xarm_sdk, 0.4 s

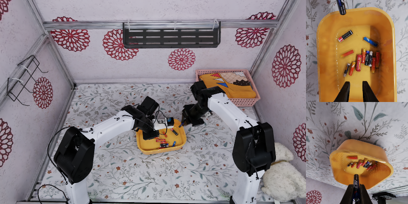R 368 -122 136, 5 41 -91, -92 -35 -20, 9. L 331 12 107, 18 -39 -90, -98 -13 -13, 20. Camera -105 1 882, 63 3 -78, 2 -100 -3
right.set_servo_cartesian([368.2, -121.8, 135.8, -167.5, 20.8, -64.8])
right.set_gripper_position(87)
left.set_servo_cartesian([330.8, 11.6, 107.4, -171.5, -24.1, -85.8])
left.set_gripper_position(191)

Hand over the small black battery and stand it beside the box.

right.set_servo_cartesian([380.2, -198.8, 64.0, -179.9, -0.2, -63.4])
right.set_gripper_position(0)
left.set_servo_cartesian([311.1, 27.5, 53.2, -180.5, -7.8, -86.5])
left.set_gripper_position(184)
